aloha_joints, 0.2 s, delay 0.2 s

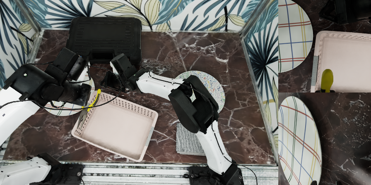R joints 44 132 93 -7 -22 52, 373 153 53, 18 73 -66, 9 -68 -73, 20. L joints -31 72 74 -72 -8 -17, 241 185 226, 35 -7 -93, -23 -97 -1, 11. Camera -27 -10 800, 44 0 -90, 2 -100 0
[-0.544, 1.255, 1.297, -1.252, -0.134, -0.298, 0.12, 0.767, 2.313, 1.630, -0.119, -0.390, 0.911, 0.22]

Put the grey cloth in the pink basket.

[-0.570, 1.355, 1.104, -1.063, -0.102, -0.321, 0.00, 0.782, 2.044, 1.481, -0.413, -0.212, 0.854, 0.22]
